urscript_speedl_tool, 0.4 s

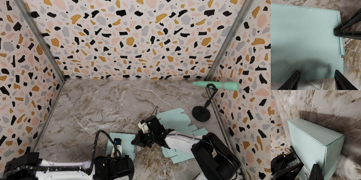R -17 807 297, -77 64 2, 64 77 -5, 0. L -76 804 218, 20 80 56, 98 -17 -10, 59. Camera 859, -1 76 65, 100 1 0

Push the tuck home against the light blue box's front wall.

speedl(in_tool([0.000, 0.001, 0.001, 0.00, 0.00, 0.00]), a=5) # right
rq_move(255) # right
speedl(in_tool([-0.004, 0.000, 0.023, -0.02, -0.02, 0.03]), a=5) # left
rq_move(90) # left
